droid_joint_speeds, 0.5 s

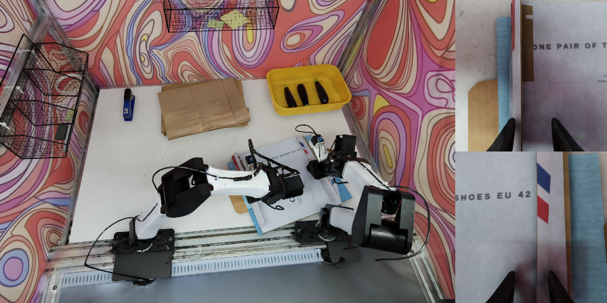R joints -14 65 23 -23 -17 -25, 234 -312 36, 46 18 -87, 28 -96 -6, 35. L joints -80 124 92 -59 -30 -96, 160 -76 53, 49 11 -87, 27 -96 3, 36. Camera -189 39 918, 50 -3 -87, -6 -100 0

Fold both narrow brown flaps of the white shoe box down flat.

[0.00, 0.00, 0.00, 0.00, 0.00, 0.00, 0.60, 0.00, 0.06, 0.08, -0.02, 0.00, 0.00, 0.60]
